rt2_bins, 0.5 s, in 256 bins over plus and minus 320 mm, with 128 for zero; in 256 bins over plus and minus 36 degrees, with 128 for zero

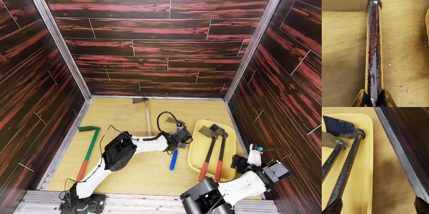R 178 -469 137, 72 -19 -67, -30 -95 -6, 89. L 352 -172 26, 62 -26 -74, -26 -96 12, 20. Camera -116 -69 826, 68 2 -73, 3 -100 0

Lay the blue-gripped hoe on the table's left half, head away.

0 128 128 128 128 128 128 0 129 127 134 123 125 129 255
